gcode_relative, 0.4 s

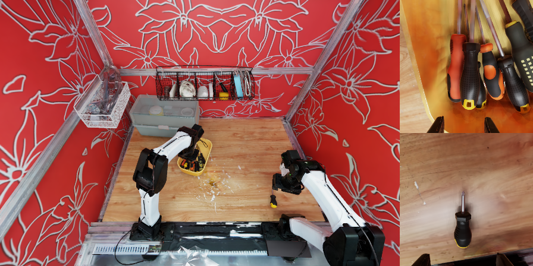R 167 -304 114, 8 -2 -100, -25 -97 0, 56. L 346 159 96, 11 15 -98, -36 -91 -18, 36. Camera -124 78 890, 64 1 -77, 0 -100 -1

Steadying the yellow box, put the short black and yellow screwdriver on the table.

T1 G91 G1 X-5.5 Y3.4 Z-13.6 A0.1 B0.9 C-0.3 S54.8
T2 G91 G1 X0.0 Y0.0 Z0.0 A0.1 B0.1 C0.0 S35.7
